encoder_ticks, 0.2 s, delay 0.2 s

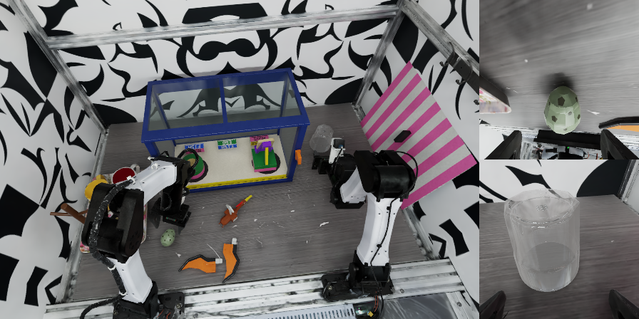R joints -6 125 36 71 0 -1, 466 -352 33, 95 -9 -30, -10 -100 0, 95. L joints -20 108 70 -76 -8 -3, 224 251 61, -35 27 -90, -33 -93 -16, 69. Camera -93 30 889, 56 -4 -83, -10 -99 -3
1983,3472,2462,2857,2043,2042,95,1824,3273,2841,1179,1955,2011,69

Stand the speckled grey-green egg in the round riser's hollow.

1994,3476,2480,2869,2044,2038,95,1824,3273,2841,1179,1955,2011,69
